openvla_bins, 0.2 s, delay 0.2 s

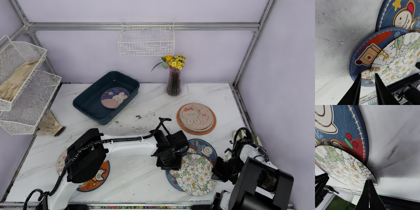R 243 308 786, -37 59 71, 81 59 -6, 0. L 72 278 810, 29 64 71, 94 -5 -33, 27. Camera 824, 0 -64 -76

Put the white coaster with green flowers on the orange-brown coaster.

128 128 128 128 128 128 0 128 128 128 128 129 127 75
